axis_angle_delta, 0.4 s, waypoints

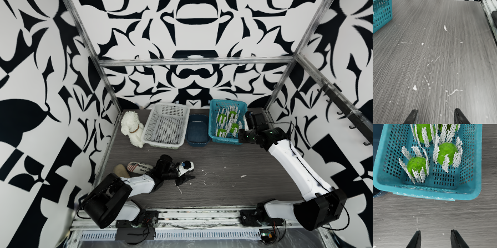R 336 -233 236, 60 0 -80, -2 -100 -2, 33. L 195 32 85, 16 -90 -41, -98 -18 1, 33. Camera -127 63 907, 63 0 -78, -1 -100 0

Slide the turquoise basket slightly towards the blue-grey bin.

right position: -1.1 -0.8 -1.2; rotation: -0.17 0.81 0.56 2.9; gripper: 3.4
left position: 0.0 0.0 0.0; rotation: 0.46 0.89 0.00 0.1; gripper: 3.4
